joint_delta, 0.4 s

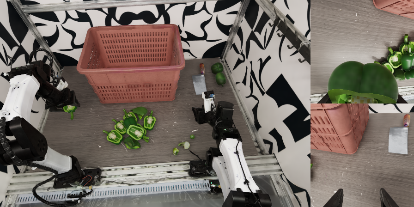R joints -9 33 16 -15 -23 -5, 254 -278 137, 83 25 -49, 22 -97 -12, 52. L joints 13 86 82 -80 12 2, 269 317 199, 10 -22 -97, 15 -96 24, 65. Camera -186 -45 841, 57 -3 -82, -7 -100 -2

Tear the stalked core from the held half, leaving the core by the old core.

R617491591356456594499 L396427439573572239497
